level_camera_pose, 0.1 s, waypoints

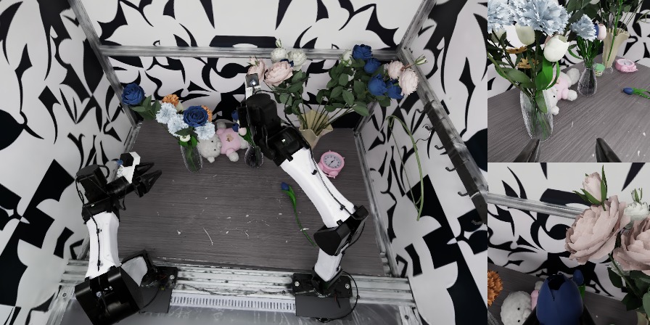R 22 534 595, -15 24 96, 98 -10 18, 24. L -297 720 466, 70 18 69, 71 -2 -71, 42. Camera 997, 0 83 57, 100 0 0
R506633399485524596598490518024 L426680366570518569571498429042

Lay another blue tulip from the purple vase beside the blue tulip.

R511649393486551585593477529014 L426680366570518569570498429042
